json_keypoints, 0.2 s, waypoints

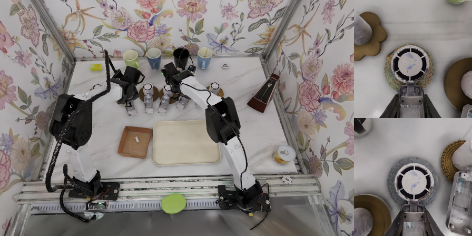R 490 -54 68, 52 -25 -82, -40 -91 2, 27. L 438 245 71, 48 28 -83, 49 -87 -1, 27. Camera -137 -41 878, 50 3 -87, 7 -100 0
{"right": {"points": [427.7, -24.5, 166.1, 499.9, -32.3, 67.7, 480.8, -75.6, 68.5]}, "left": {"points": [379.7, 211.0, 170.4, 449.4, 224.2, 70.8, 426.2, 265.6, 71.3]}}

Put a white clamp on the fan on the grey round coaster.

{"right": {"points": [427.3, -23.8, 159.1, 493.4, -44.6, 60.6, 485.3, -62.9, 61.0]}, "left": {"points": [378.1, 213.6, 159.9, 443.1, 237.8, 61.4, 433.4, 255.4, 61.4]}}
